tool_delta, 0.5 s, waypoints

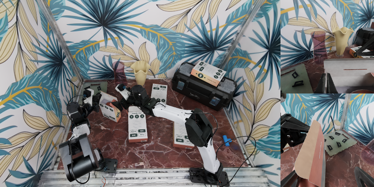R -141 673 489, -86 31 41, 44 3 90, 90. L -250 666 498, 45 6 89, 89 3 -45, 2. Camera 883, 0 79 61, 100 0 0

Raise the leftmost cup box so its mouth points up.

R486472475498500502501 L496500493500482497522
